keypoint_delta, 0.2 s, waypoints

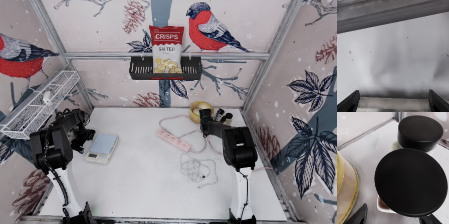R 305 758 622, 59 59 55, 69 -2 -72, 68. L -487 768 485, -12 99 -3, 20 5 98, 92. Camera 802, -1 71 70, 100 1 0

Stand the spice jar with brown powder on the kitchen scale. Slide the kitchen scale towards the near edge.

R515510506514487498500487510 L517514501514497511504504503
